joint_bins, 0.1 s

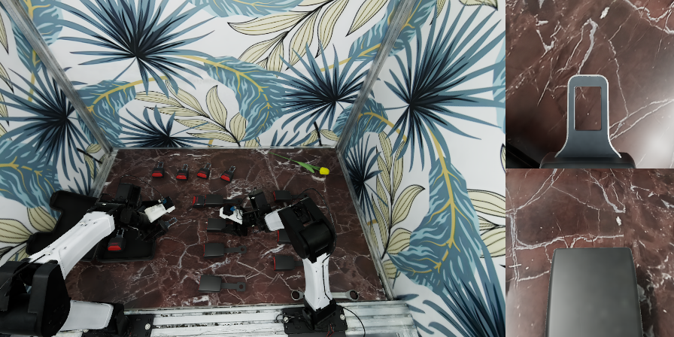R joints 24 117 53 17 -52 -42, 324 -8 22, 4 89 -46, 100 -4 0, 47. L joints -6 84 53 -41 18 45, 297 219 83, 24 -34 -91, -81 -58 0, 52. Camera -74 -72 894, 61 -6 -79, -4 -100 4

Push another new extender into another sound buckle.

128 128 128 128 128 128 6 125 137 137 123 131 140 31
